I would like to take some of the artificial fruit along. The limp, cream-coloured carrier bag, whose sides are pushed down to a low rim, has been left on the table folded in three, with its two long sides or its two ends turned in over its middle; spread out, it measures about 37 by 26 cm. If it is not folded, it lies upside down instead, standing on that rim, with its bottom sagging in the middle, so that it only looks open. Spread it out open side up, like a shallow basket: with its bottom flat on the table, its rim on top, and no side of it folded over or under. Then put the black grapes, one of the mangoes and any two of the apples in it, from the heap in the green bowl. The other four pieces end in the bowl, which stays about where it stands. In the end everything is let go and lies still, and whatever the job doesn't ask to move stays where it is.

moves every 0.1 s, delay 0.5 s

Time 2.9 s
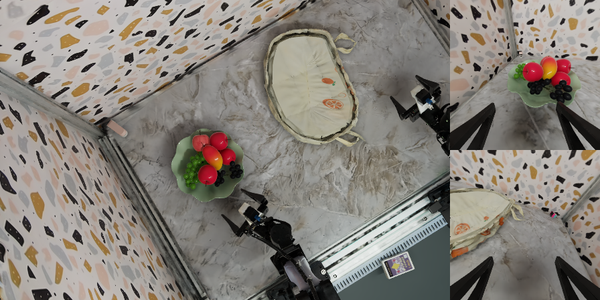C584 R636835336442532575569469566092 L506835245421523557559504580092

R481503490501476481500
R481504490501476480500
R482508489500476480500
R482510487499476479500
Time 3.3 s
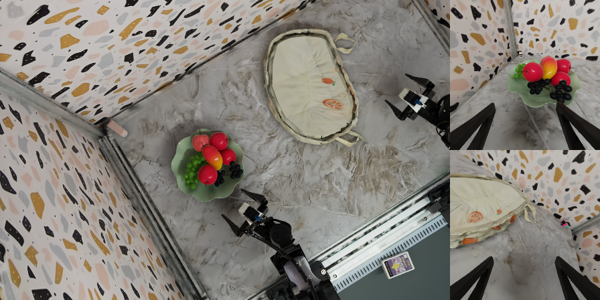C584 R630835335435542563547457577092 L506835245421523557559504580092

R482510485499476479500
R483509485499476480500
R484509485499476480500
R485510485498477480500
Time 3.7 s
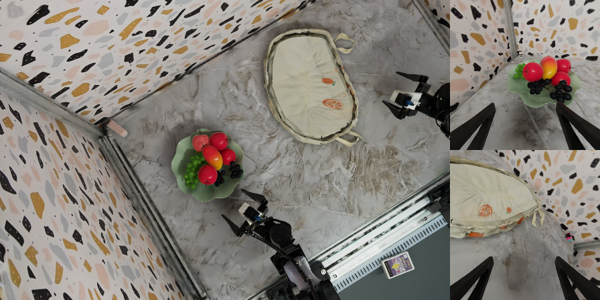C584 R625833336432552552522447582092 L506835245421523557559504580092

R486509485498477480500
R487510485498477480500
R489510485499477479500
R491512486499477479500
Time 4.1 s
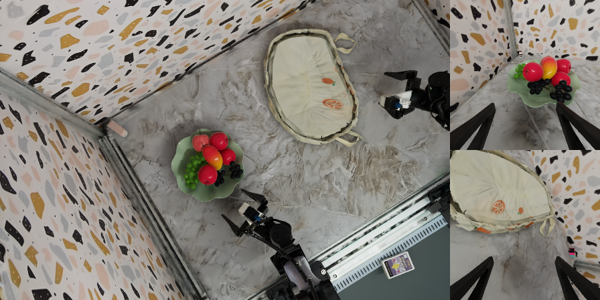C584 R619834334434564538494444583092 L506835245421523557559504580092

R492513486499478478500
R494514487499478478500
R495514486499479478500
R496514486499479478500
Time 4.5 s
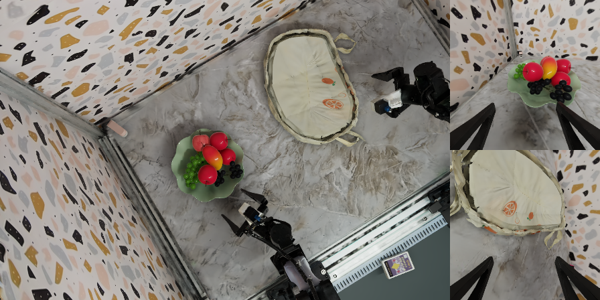C584 R613835333439575525466446577092 L506835245421523557559504580092

R497514487499479477500
R498514487499478477500
R499515487499478477500
R501515486498480478500
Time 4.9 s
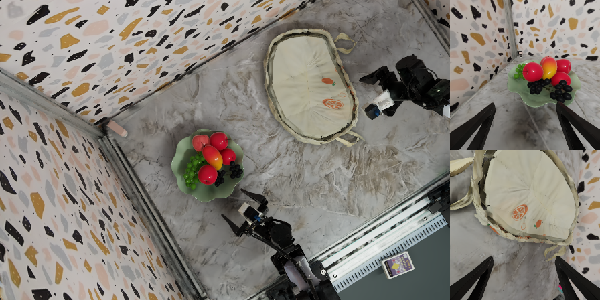C584 R608837332449585515442453566092 L506835245421523557559504580092

R503514487498482479500
R505512488498485481500
R506511488498486482500
R506510489498487483500
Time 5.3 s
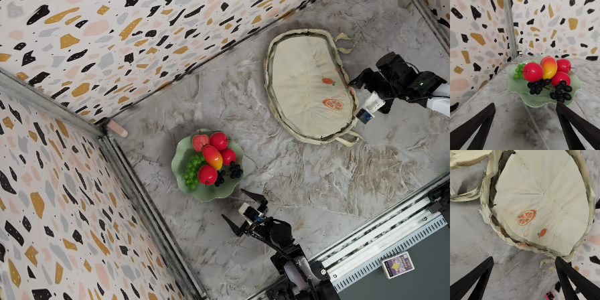C584 R603839331463593509422464551092 L506835245421523557559504580092

R505509489497487484500
R507509489497489486500
R509507490497492488500
R511506490496495491500
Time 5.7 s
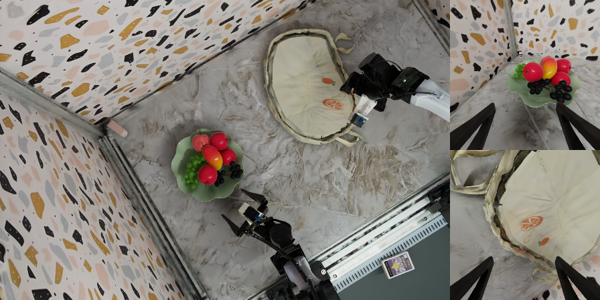C584 R600842330476597506410475537092 L506835245421523557559504580092

R510504492496497493500
R509504492496498494500
R508504493496499495500
R507504493496499495500
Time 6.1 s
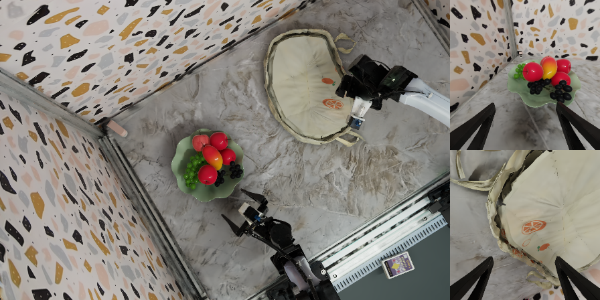C584 R598843329485599506405484527092 L506835245421523557559504580092

R507504493497499496500
R505503495498499497500
R503501496
R502501497
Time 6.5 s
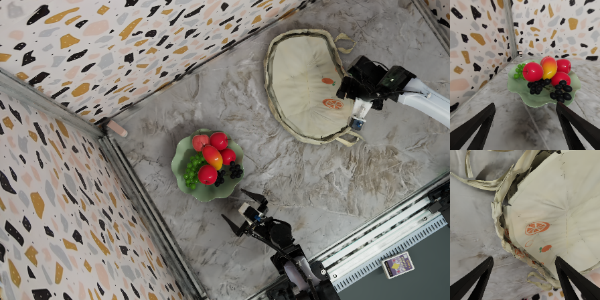C584 R599843329487599505404486526092 L506835245421523557559504580092

hold
hold
hold
hold
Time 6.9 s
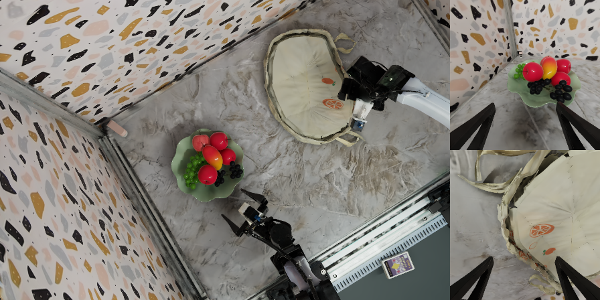C584 R601844328490599502404490525092 L506835245421523557559504580092

R499513499
R499523499
R498529499
R495526502
R494522504
R494518504
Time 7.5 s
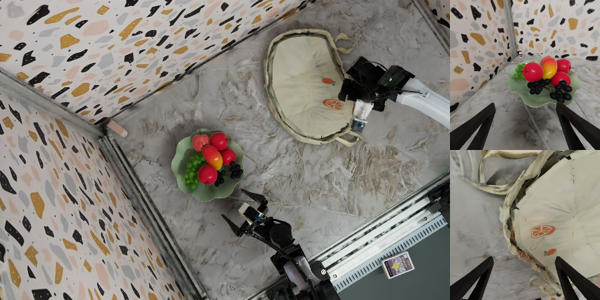C584 R601845327491600502404490525092 L506835245421523557559504580092

R495515504
R495513503
R496513503
R497513502
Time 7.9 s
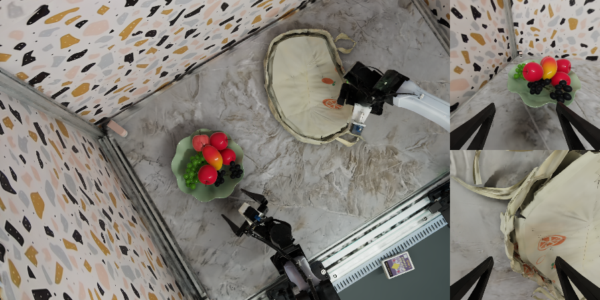C584 R602853326492600501403492524092 L506835245421523557559504580092

R498513502
R498512502
R498509502
R498506502
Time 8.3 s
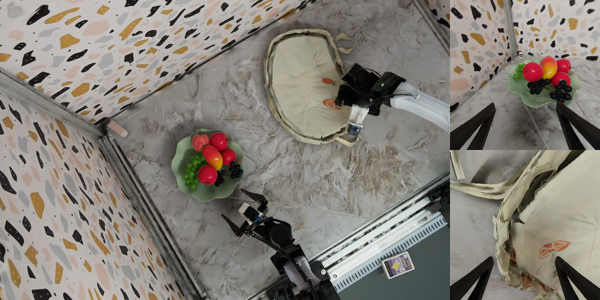C584 R601856326491600502403491524092 L506835245421523557559504580092

R498504501500501500460
R499504501500501500460
R499504501500501500460
R500504500499501500460
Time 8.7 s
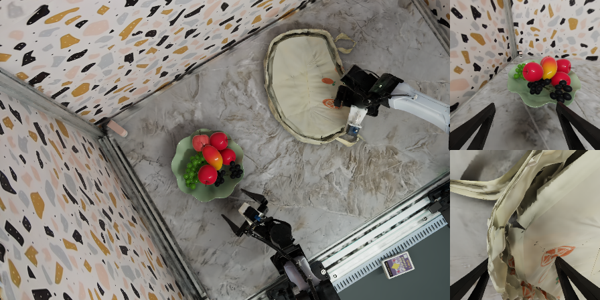C584 R601859326491600502403491524092 L506835245421523557559504580092

R503505499499501499460
R506507497498501497466
R506507497498501497466
R506507497498501497466
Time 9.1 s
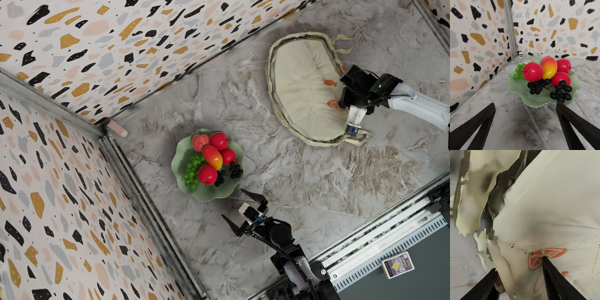C584 R600859327489599503404489524046 L506835245421523557559504580092

R506506497498501497490
R505506497498501497490
R505506497498501497490
R505506497498501497490
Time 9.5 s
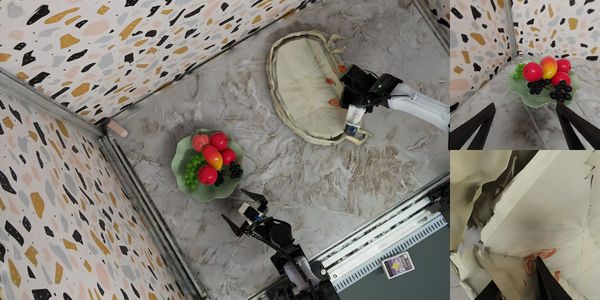C584 R599858327488599503404487523035 L506835245421523557559504580092

R505506497498501497490
R505506497498501497490
R505506497498501497490
R505506497498501498490
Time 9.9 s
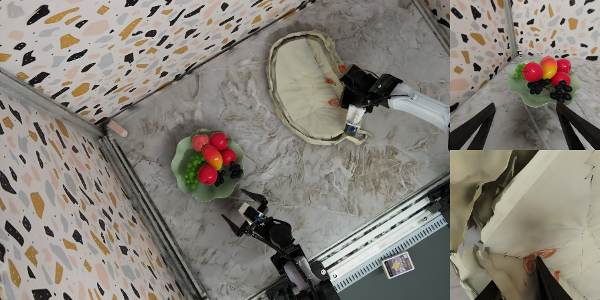C584 R599858327488599503404487523035 L506835245421523557559504580092

R505506497498501498490
R505506497498501497490
R505506497498501497490
R505492495497504499490
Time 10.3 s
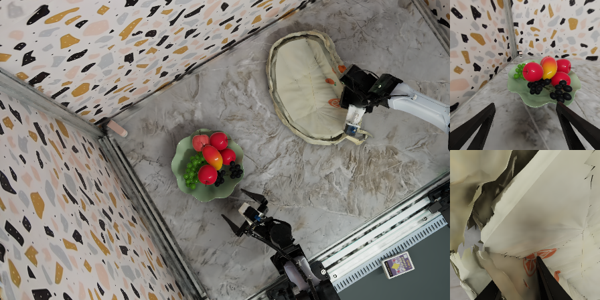C584 R599858327488599503404487523035 L506835245421523557559504580092

R504477493495508500490
R502464489492514503490
R499452488490519506490
R493443488489522511490
R491435489490524513469
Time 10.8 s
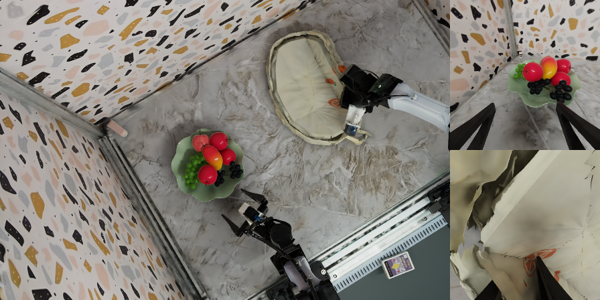C584 R599858327488599503404487524035 L506835245421523557559504580092

R490432491490525515471
R491432492490526515475
R492435491489527514492
R492437489488527514494
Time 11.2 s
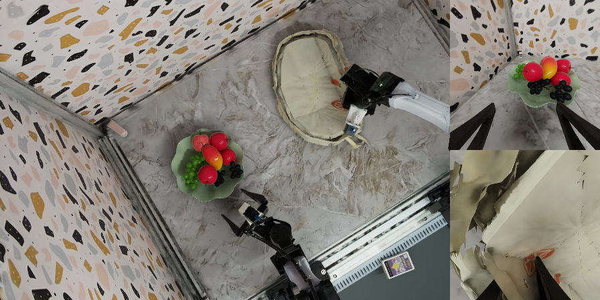C584 R600854323489599495408492538030 L506835245421523557559504580092

R492448491492519513500
R492456496496512512500
R492464500499507511500
R492469502501504510497
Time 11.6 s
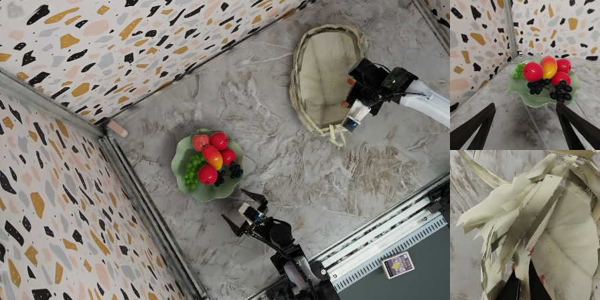C584 R598840320478597490421488560005 L506835245421523557559504580092

R492469504502503510497
R491470504503502510497
R492472504503501509497
R494480502502500507497
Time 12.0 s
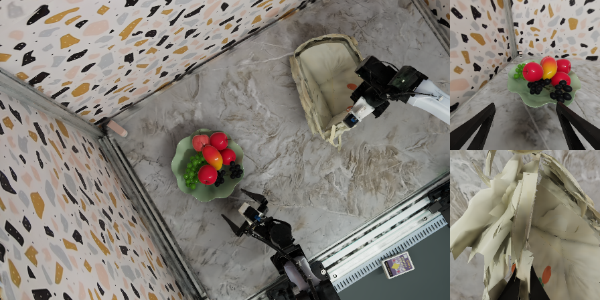C584 R598834317475596486431492572004 L506835245421523557559504580092

R496491502501500504497
R498501501
R499504501
R499504501
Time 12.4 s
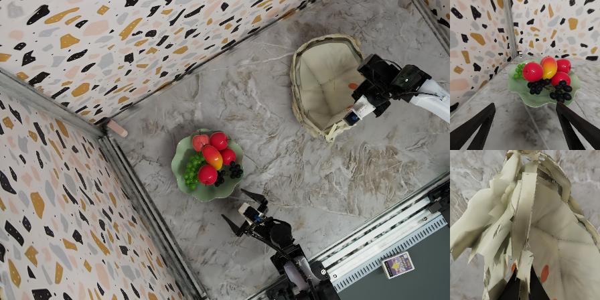C584 R597829318469594487433488573004 L506835245421523557559504580092

R500504501
R500504500
R501504500
R501504500
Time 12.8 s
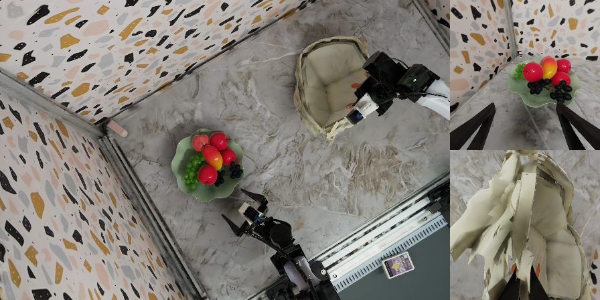C584 R596826318465593488434485573004 L506835245421523557559504580092

R501504500
R501504500
R501504500
R501504500
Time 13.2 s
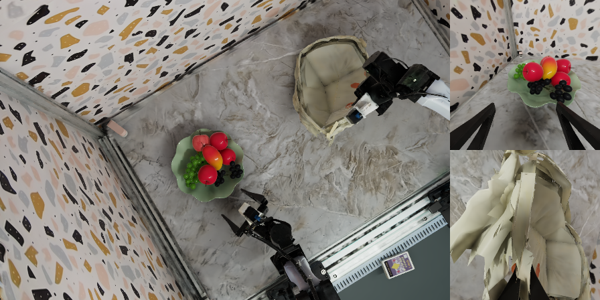C584 R596825318465593489434484573004 L506835245421523557559504580092

R501504500
R501504500
R501504500
R501503500
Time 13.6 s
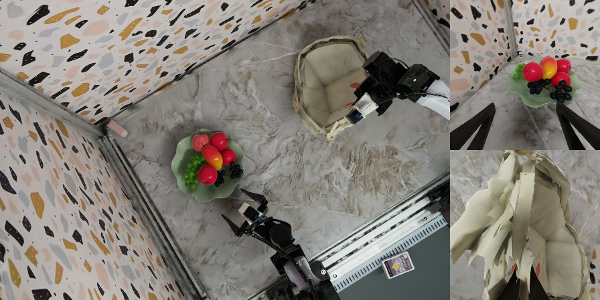C584 R596825318465593489434484573004 L506835245421523557559504580092

R500503500
hold
hold
hold
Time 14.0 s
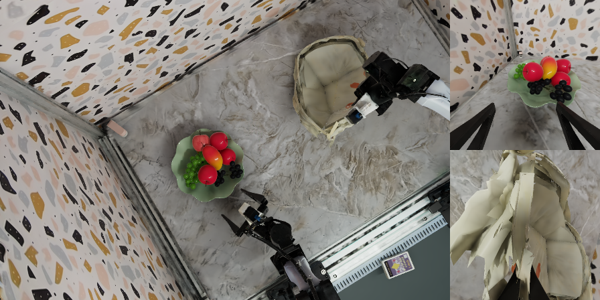C584 R596826318465593488434484573004 L506835245421523557559504580092

hold
hold
hold
hold
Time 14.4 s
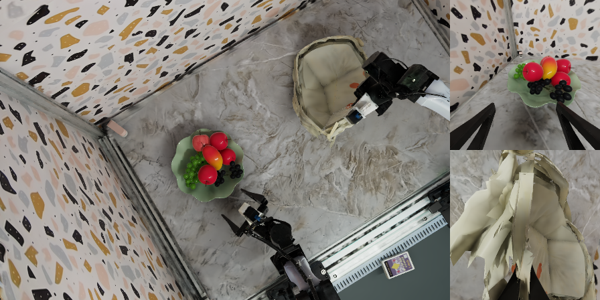C584 R596826318466593488434485573004 L506835245421523557559504580092

hold
hold
hold
hold
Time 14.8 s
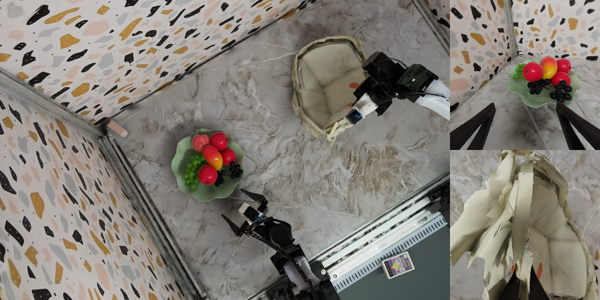C584 R596827318466593488434485573004 L506835245421523557559504580092

hold
hold
hold
hold
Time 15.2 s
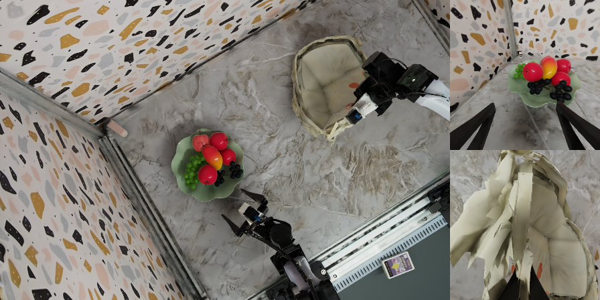C584 R596827318466593488434485573004 L506835245421523557559504580092

hold
hold
hold
hold
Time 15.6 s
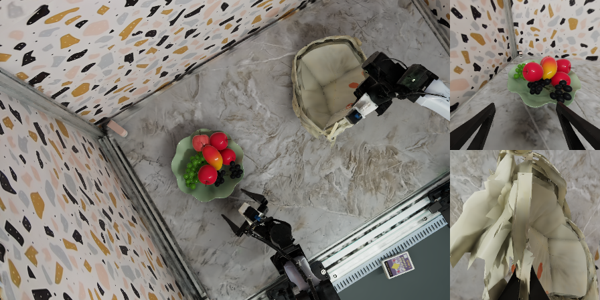C584 R596827318466593488434485573004 L506835245421523557559504580092

hold
hold
hold
hold
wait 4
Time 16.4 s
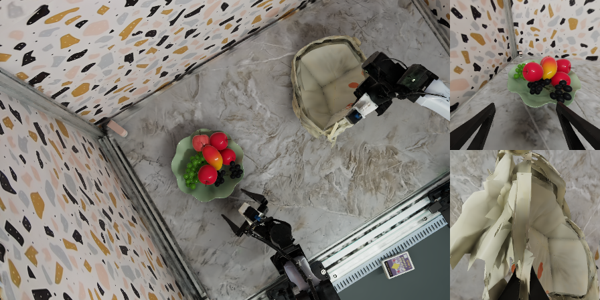C584 R596827318466593488434485573004 L506835245421523557559504580092

hold
hold
hold
hold
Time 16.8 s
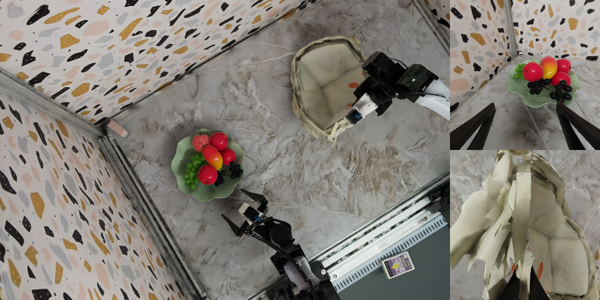C584 R596827318466593488434485573004 L506835245421523557559504580092

hold
hold
hold
hold
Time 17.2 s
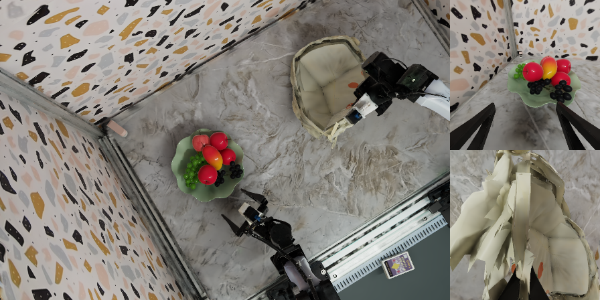C584 R596827318466593488434485573004 L506835245421523557559504580092

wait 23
R501487496499507502497 L513501508502506496500
R502475491497514504497 L526501516504511491500
R502475491497514504497 L525501516503511491500
R504464489497517507497 L529503518504512489494
R504459486496520508497 L532507520503514486494
R503466486496517507497 L526506516502511488500
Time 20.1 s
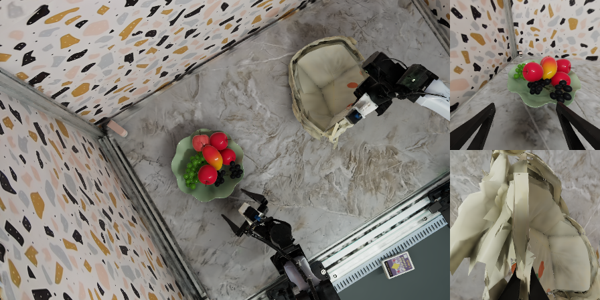C584 R596827318466593488434485574004 L506835245421523557559504580092

R502464485495518508497 L529503519504513488500
R502463484494521508497 L532502521504514487500
R502470486495517507497 L527502518504512489500
R502465485496519508497 L530500520505513488494
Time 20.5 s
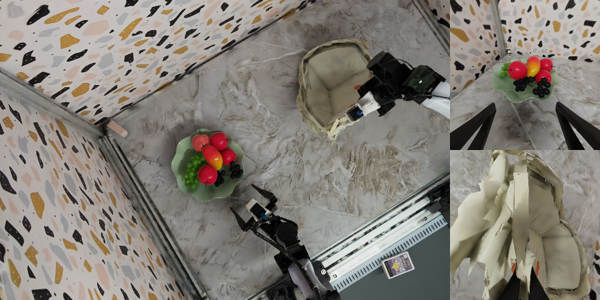C584 R597820317461592492447486584004 L516835250432527568570495572087

R503463485495521508497 L532499521505514486494
R503470489496517507497 L527499518504511489500
R504467490496519508497 L531500521504513488500
R504465490496521508497 L534502522504515486500
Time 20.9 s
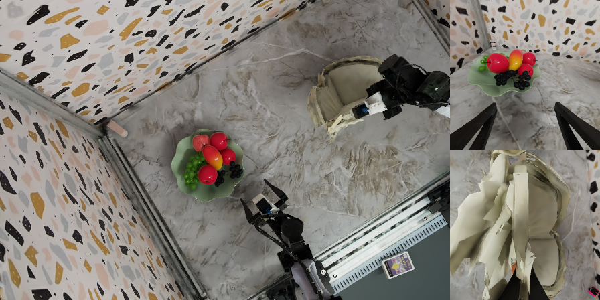C584 R597811313455589496464486592004 L526836256446532578578484560087

R503470491497518507497 L527501518504512489500
R503466490498518508497 L530496521506513488493
R504464491498519508497 L534493523508515487493
R503468494499516507497 L528491521508512489500
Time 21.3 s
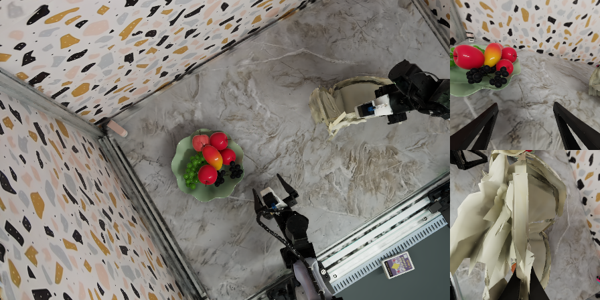C584 R598803310450587500480489597004 L534836260459533585582473550083

R504464493499517508497 L531490522509513488500
R505462493499518509497 L535489524510515487500
R505468494499515508497 L529489521508512489500
R505465493499516508497 L531488522509514488493
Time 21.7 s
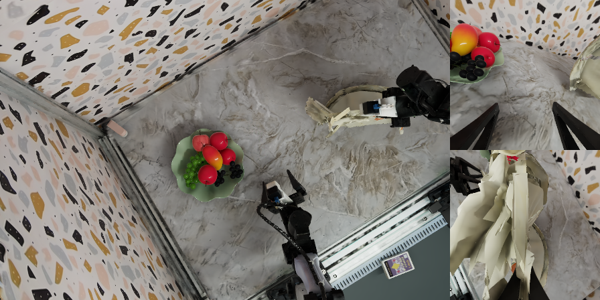C584 R598797307447585505496492600004 L543838265475537590584463539077

R505464493499518509497 L534486524510515487493
R504469494499515508497 L529490520508513489500
R506471495499514507497 L531489519508513489500
R506473497500513507497 L529487518509512489500
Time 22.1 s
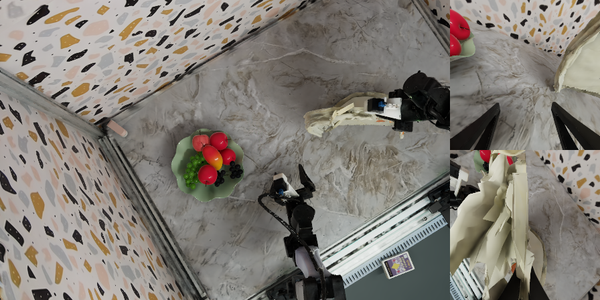C584 R598791304445583510511495599004 L552839270492536593584452526077

R505474497500511507497 L529489519509512489500
R504479497501508506497 L522490514507509492500
R505479498501507506497 L518488511507508493494
R505479498502506506497 L516487511507508494494
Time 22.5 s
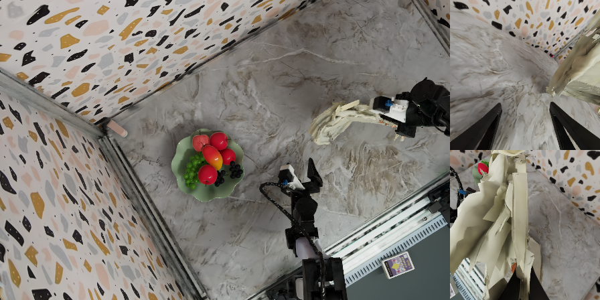C584 R599785302444581516524498597004 L560839275507532595580442514072

R504479498502505506497 L516491511506507494500
R504479498502505506497 L515493509505507494500
R504480498503504506497 L514493507504506495500
R503481498503504505497 L512493507504505496500
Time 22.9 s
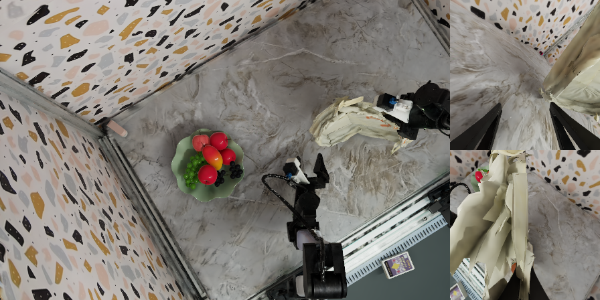C584 R599783301444581518531500595004 L567838279518527595576435504070

R503481498503504505497 L511493507504505496500
R503480498502504506497 L511495507504505496500
R503483499502503506497 L509496505503504497500
R503485500502503505497 L507495503503503498500
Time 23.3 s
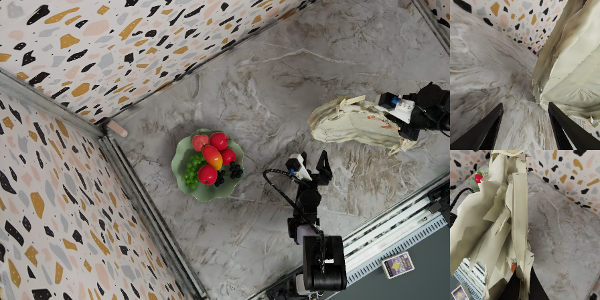C584 R599781301444580520534501594004 L570838282525523594572431498067

R503485500503502505497 L505495502503502498500
R503485500503502505497 L503495502502502499500
R503485500503502505497 L502496502
R502486500503501505497 L502497502
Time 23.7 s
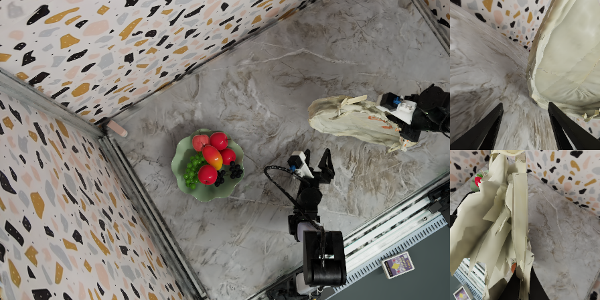C584 R599780300443580521536501593004 L573837283529521593570429494067

R500489500502501504497 L502498502
R498493500
R497498501
R498500501
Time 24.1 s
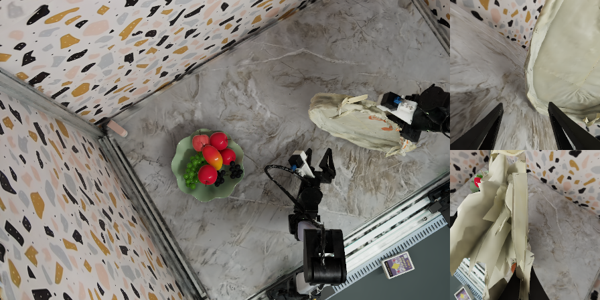C584 R600779300443579522537501593004 L574837283531519593569428492067

R498501501
hold
hold
R500502501
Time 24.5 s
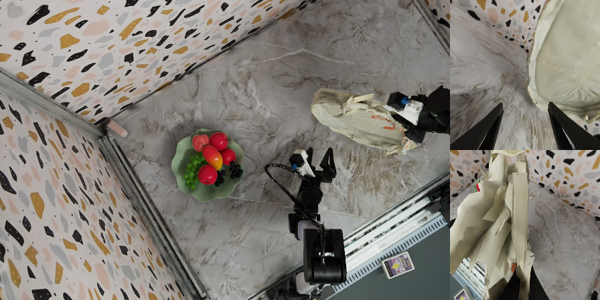C584 R600776300441577524538501593004 L574836284532519593569428491067

hold
hold
hold
hold
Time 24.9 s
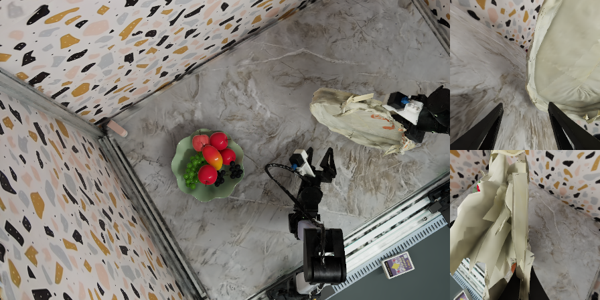C584 R600776300440576524538501593004 L574836284532518593569428491067

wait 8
L504497514506501500495
L508495528512503499495
L508494526512502499492
L510489525514503500492
L511483523515503500492
L509486523513503500493
L509491519508502500495
L508494514504502500500
L508496514
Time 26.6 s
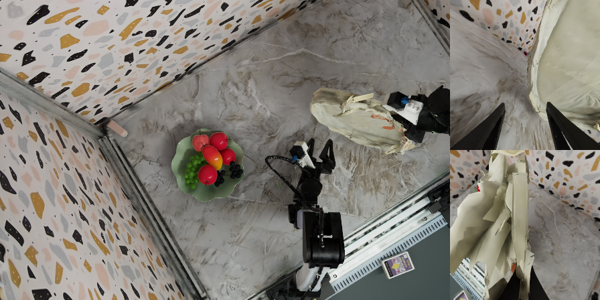C584 R600776300440576524538501593004 L576838292533511594568429484059

L505500509
L504505508
L504509507496500501500
L504509508496500501500
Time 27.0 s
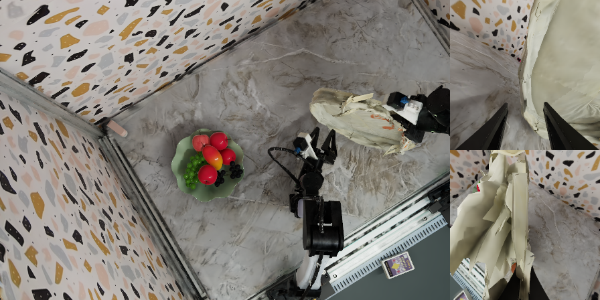C584 R600776300440577524538501593004 L579834300535500594567431474053

L504510508496500501500
L503510508496499501500
L503510508496499501500
L502510506496499501495
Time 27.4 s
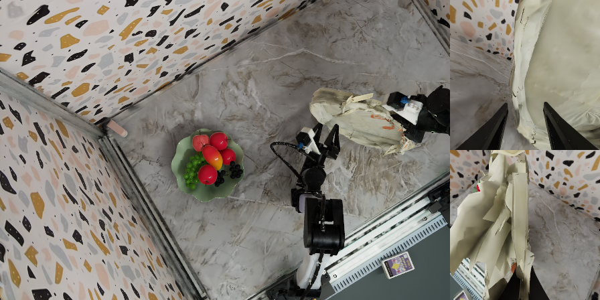C584 R600776300440577524538501593004 L580832303536497593567431471053

L500510504496499501495
L498510502496499501492
L498510501496499501492
L499509501497499501492
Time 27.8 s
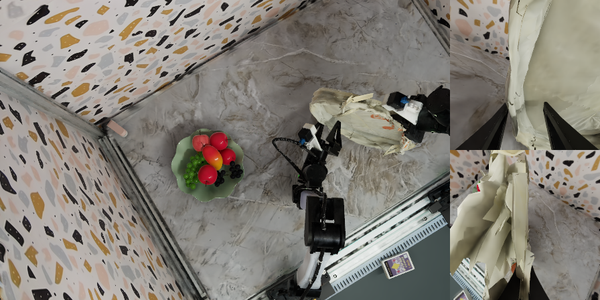C584 R600776300440577524538501593004 L582832305537497593567431471053

L499508501497499501492
L499507501498499501492
L498504501498499500492
L499502500499499500492
